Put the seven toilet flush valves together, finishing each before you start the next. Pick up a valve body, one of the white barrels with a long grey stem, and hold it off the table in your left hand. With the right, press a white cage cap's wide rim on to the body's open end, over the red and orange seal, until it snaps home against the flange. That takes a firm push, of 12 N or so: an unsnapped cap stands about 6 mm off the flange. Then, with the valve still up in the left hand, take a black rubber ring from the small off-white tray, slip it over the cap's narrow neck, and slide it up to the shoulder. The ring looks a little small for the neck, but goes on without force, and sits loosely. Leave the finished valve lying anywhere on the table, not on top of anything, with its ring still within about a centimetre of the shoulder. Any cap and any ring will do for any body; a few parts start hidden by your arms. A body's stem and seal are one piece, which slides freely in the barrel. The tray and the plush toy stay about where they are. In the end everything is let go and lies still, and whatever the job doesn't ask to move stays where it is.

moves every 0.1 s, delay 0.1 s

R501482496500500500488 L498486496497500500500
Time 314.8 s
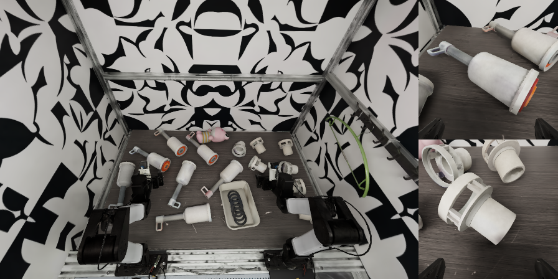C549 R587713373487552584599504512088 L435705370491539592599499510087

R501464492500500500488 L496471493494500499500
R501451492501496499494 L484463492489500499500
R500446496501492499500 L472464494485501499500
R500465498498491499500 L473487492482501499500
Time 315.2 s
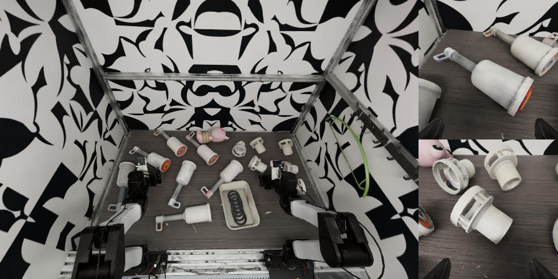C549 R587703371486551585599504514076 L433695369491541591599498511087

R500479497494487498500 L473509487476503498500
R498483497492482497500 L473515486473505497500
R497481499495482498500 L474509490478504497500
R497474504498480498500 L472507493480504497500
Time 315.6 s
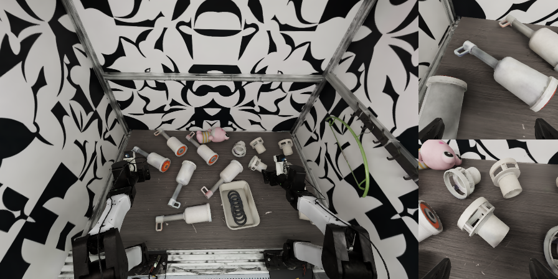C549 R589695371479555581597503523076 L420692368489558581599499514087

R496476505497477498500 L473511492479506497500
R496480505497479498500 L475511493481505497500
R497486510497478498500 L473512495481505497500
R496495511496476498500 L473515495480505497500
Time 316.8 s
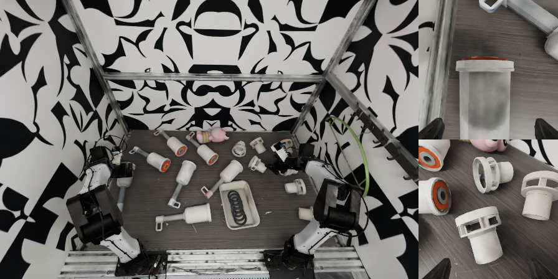C549 R591698384444566551568501573076 L401705368498588548600498509087

R494506496500484501500 L495495499
R495504495500487502500 L496495500
R495504495499489503500 L498496500
R496504498499490503500 L499498500
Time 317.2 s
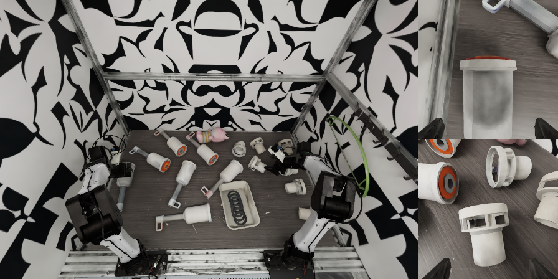C549 R590702385439567542556500583076 L400704368497588547600498509087

R496506499499491503500
R496505498498491503500
R495504498498491503500
R495502498499492503500
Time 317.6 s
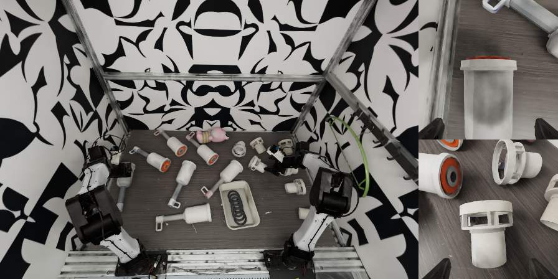C549 R590705385437568536550500587076 L399704367497588547600498509087

R495500497499494504500
R495498496499496504500
R495496498499497505500
R495496498499498505500
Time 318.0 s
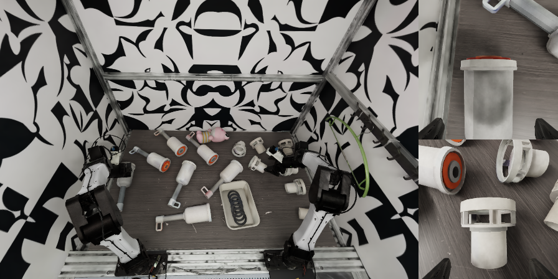C549 R590707385436569534546499589076 L399704367497588547600498509087

R495496499499498505500
R496496499499498505500
R497497499499499504500
R498498498499499503500
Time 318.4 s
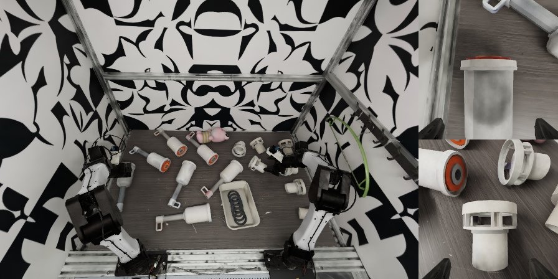C549 R589706385434568533545500589076 L399704367497588547600498509087

R499499498
hold
hold
hold
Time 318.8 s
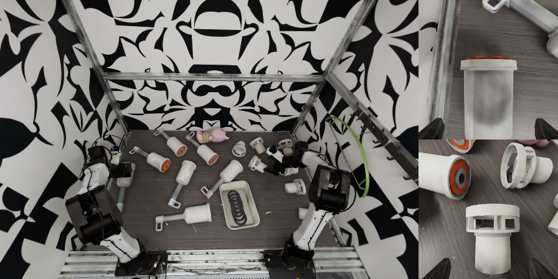C549 R588706384432566532544502590076 L399704367497588547600498509087

R502500501
hold
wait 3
R500511502 L500512503
R499521503499500499500 L499522505501500500500
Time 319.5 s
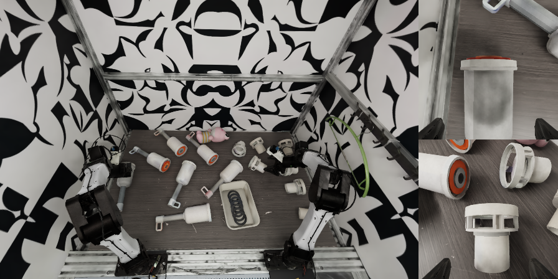C549 R589706385432566532544502590076 L399704368497588547600498509087

R499521503 L499524505
R496523503 L501532504
R493521502 L502535504
R491522502 L503534504
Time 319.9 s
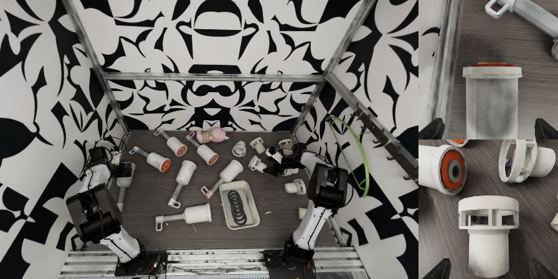C549 R589711386432566532544502590076 L398706370496586550600500509087

R491521501 L504532503
R491518501 L505527502
R492515500 L505524502
R493514500 L506524501
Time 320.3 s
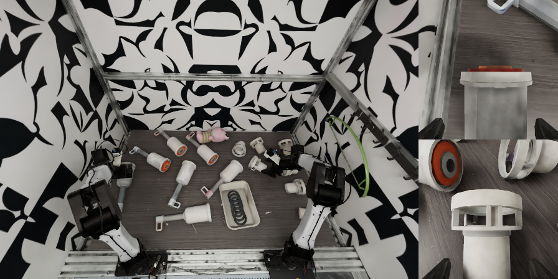C549 R588715387432566532544502590076 L397711371496586550600500509087

R492515499 L506526500497500498500
R491516498 L506527499497500498500
R491516498 L507528499497500498500
R493514498 L507524499497501498500
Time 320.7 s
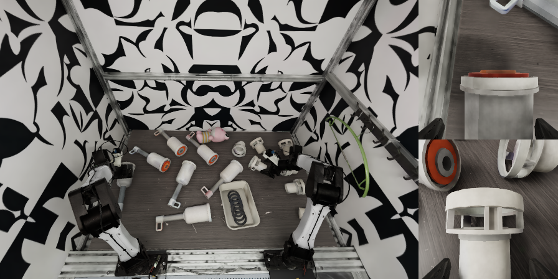C549 R587717387432566532544501590076 L397714372495586551600500509087

R495511498 L507521498497501498500
R495509497 L507519497496500498500
R495508496 L507518496496500497500
R495508496498500498500 L507518495496500497500
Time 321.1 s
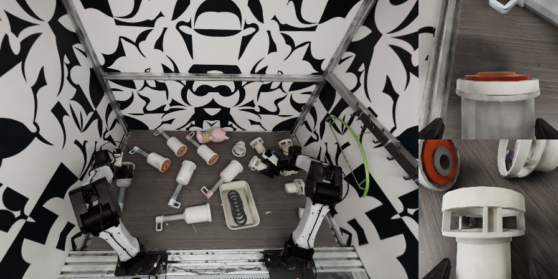C549 R587718388432566533544501590076 L397715373495586551600501509087

R496507496 L507518496496501497500
R499504499 L507516496497501498500
R501502500 L506511497
L503504499
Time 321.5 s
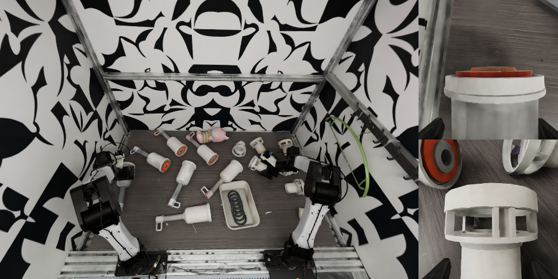C549 R585720387433567531544502590076 L398719372497587549600499509087

hold
L499498501
hold
hold
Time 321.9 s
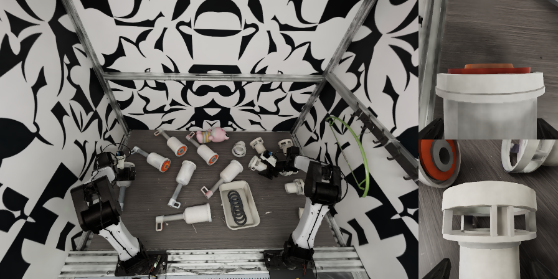C549 R586720387433567531544502590076 L398719372497587549600499508087

hold
R500499500500500500462 L500499500500500500470
R500499500500500500462 L500499500500500500470
R500499500500500500480 L500499500500500500483
R500499499500500500487 L500499500500500500487
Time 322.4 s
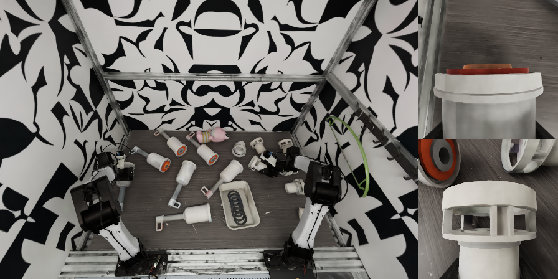C549 R586720387433567531544502590052 L399719372497587549600499508071

R500499499500500500487 L500499500500500500487
R500499500500500500487 L500499500500500500487
R499482498499500499490 L501484500501503500490
R498465497498501498490 L502469500502506501490
R493453491498501495490 L509462499504511502490
R489443486499501493490 L514457500507515504490
R485439484500501492490 L517456501510518505490
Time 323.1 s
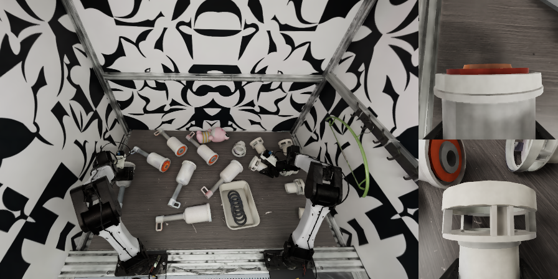C549 R585716384435571528545505589052 L400716371499588548600499504071

R489453488500502495490 L514466502508514504490
R489463484498503495490 L518474500507515503490
R487467479497503494490 L523479497506516503490
R482463474497503493490 L528478496508519504490
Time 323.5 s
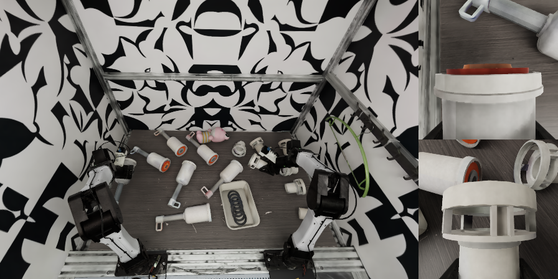C549 R580704380440575528545504589052 L403708371503585553600502492071

R485467478499502494490 L523479497507515503490
R485470476498503494490 L522479498508515503490
R485475473496504494490 L524480498508516504490
R480474468495504493490 L529481496509519504490
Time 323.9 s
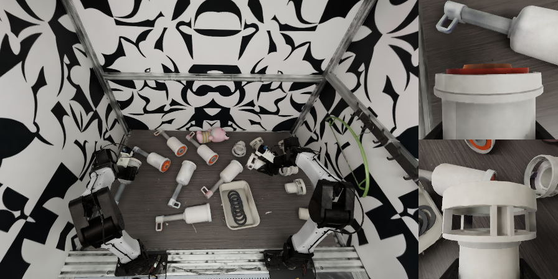C549 R575696373445579526546503589052 L410705370508582556597505478071

R484476475498503495490 L523481498508515503490
R485476475498504494490 L523480499509516503490
R484478473497504493490 L524482498509516504490
R480477468496504492490 L529482496510518504490
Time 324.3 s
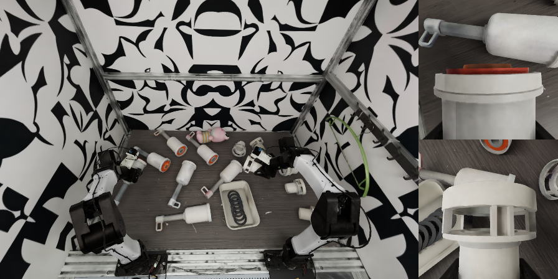C549 R568690365450584523547504588052 L417703368515580558593508465071

R484479475498503494490 L523483498509515503490
R486479475499505494490 L524481500510516503490
R484479475499506494490 L525482500511516504490
R479476471499505493490 L529482498511518504490
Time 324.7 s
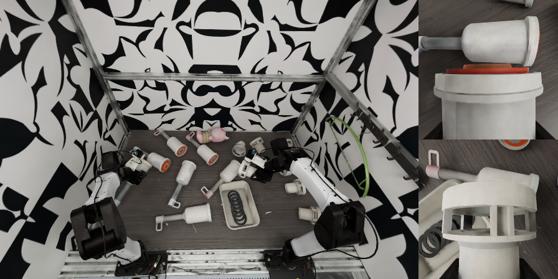C549 R561686356457588519548505588052 L423701367521578559587512453071

R483478478500504495490 L523483499510515503490
R485478480500506495490 L523482500510516503490
R482476480501506494490 L525483499511516503490
R476473476501506493490 L529484497511518504490
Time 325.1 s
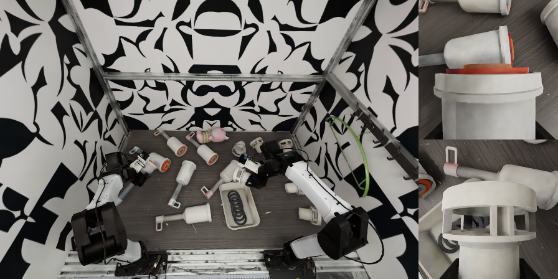C549 R554684347463592514549506587052 L430700366527576559580517442071

R481474482503505496490 L524484498510515503490
R483476484503507496490 L524483499511516503490
R481479483502507495490 L525484498511516503490
R473478479501506494490 L529484497511518503490
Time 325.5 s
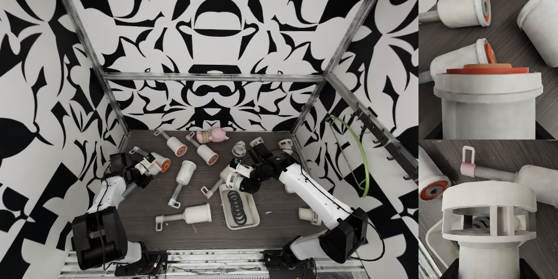C549 R546681339470595512550505586052 L437699364533574559571522433071

R478480486502505496490 L524484498510515502490
R478488492500507495490 L526484498510516502490
R474494494499508494490 L528485496511517503490
R467494493499507494490 L530485495511519503490
